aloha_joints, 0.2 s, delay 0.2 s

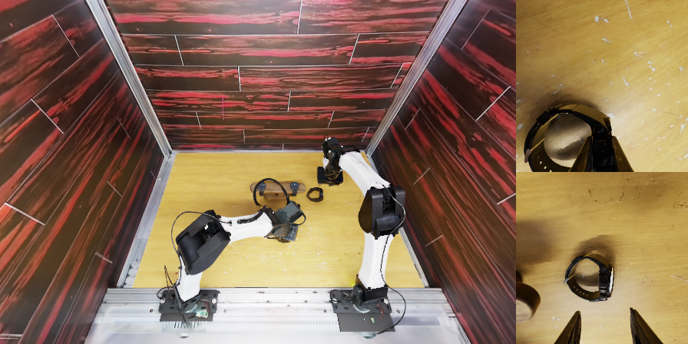R joints 8 120 107 -67 3 16, 442 -241 116, 16 -2 -99, -12 -99 0, 40. L joints -58 110 72 -26 0 -36, 242 -69 49, 23 -36 -90, -40 -88 25, 18. Camera -107 56 889, 62 0 -78, 0 -100 0
[-1.005, 1.922, 1.250, -0.450, 0.002, -0.621, 0.19, 0.146, 2.100, 1.875, -1.176, 0.046, 0.272, 0.41]

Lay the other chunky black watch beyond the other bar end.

[-0.969, 1.816, 1.215, -0.550, 0.029, -0.574, 0.00, 0.146, 2.100, 1.875, -1.176, 0.046, 0.272, 0.41]
